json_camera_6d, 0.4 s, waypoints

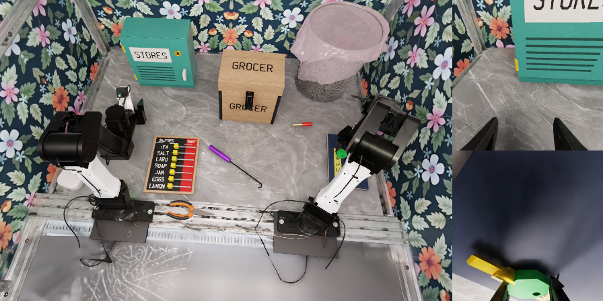R 423 9 948, -13 55 82, 65 68 -35, 36. L -343 -179 970, -4 -74 67, 100 -1 5, 54. Camera 878, 0 -46 -89
{"right": {"position": [0.423, 0.009, 0.948], "rotation": [0.748, -0.488, 0.450, 0.650, 0.675, -0.348], "gripper": 0.036}, "left": {"position": [-0.343, -0.179, 0.970], "rotation": [0.031, -0.668, -0.743, 0.999, -0.009, 0.050], "gripper": 0.054}}

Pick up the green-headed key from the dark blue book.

{"right": {"position": [0.382, -0.021, 0.894], "rotation": [0.727, -0.501, 0.470, 0.655, 0.711, -0.256], "gripper": 0.025}, "left": {"position": [-0.340, -0.180, 0.965], "rotation": [0.033, -0.662, -0.749, 0.999, 0.004, 0.041], "gripper": 0.036}}
